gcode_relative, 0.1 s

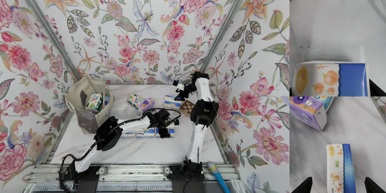R 490 -313 144, 18 57 -80, 95 -32 -2, 87. L 250 -232 36, -2 -61 -79, -100 0 3, 94. Camera -59 -61 793, 64 0 -77, 0 -100 0

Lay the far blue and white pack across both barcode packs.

T1 G91 G1 X0.2 Y-0.9 Z-1.0 A0.0 B-0.1 C0.2 S86.2
T2 G91 G1 X0.3 Y3.5 Z11.5 A0.0 B-0.7 C-0.7 S95.2
